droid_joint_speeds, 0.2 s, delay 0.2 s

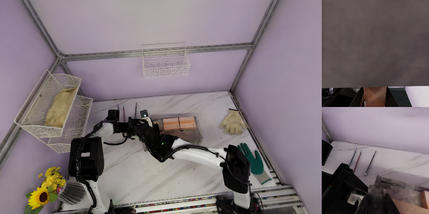R joints 58 114 93 -11 40 21, 376 114 228, 88 23 -41, 26 -97 2, 22. L joints -3 115 76 -27 86 -114, 384 120 177, -3 -100 -6, 100 -3 -1, 20. Camera -50 55 882, 63 -4 -78, -8 -100 -2

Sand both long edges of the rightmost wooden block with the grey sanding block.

[-0.09, -0.25, -0.32, 0.10, -0.07, -0.04, 1.00, 0.00, 0.00, 0.00, 0.00, 0.00, 0.00, 1.00]
